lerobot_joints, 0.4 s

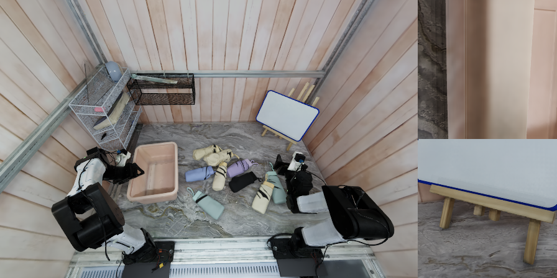R joints -3 90 11 74 10 2, 364 -351 129, 97 -23 -9, -23 -97 -2, 85. L joints 34 93 68 -60 31 20, 299 402 112, 34 -37 -86, 14 -89 44, 52. Camera -49 62 800, 63 -1 -77, -2 -100 0
{"right_j1.pos": -2.8, "right_j2.pos": 90.2, "right_j3.pos": 11.1, "right_j4.pos": 74.1, "right_j5.pos": 10.5, "right_j6.pos": 1.7, "right_grip.pos": 100, "left_j1.pos": 34.5, "left_j2.pos": 92.6, "left_j3.pos": 68.1, "left_j4.pos": -59.6, "left_j5.pos": 31.0, "left_j6.pos": 19.8, "left_grip.pos": 62}

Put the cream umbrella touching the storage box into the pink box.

{"right_j1.pos": -2.8, "right_j2.pos": 90.2, "right_j3.pos": 11.1, "right_j4.pos": 74.1, "right_j5.pos": 10.5, "right_j6.pos": 1.7, "right_grip.pos": 100, "left_j1.pos": 34.6, "left_j2.pos": 92.6, "left_j3.pos": 69.0, "left_j4.pos": -57.8, "left_j5.pos": 30.8, "left_j6.pos": 20.3, "left_grip.pos": 91}
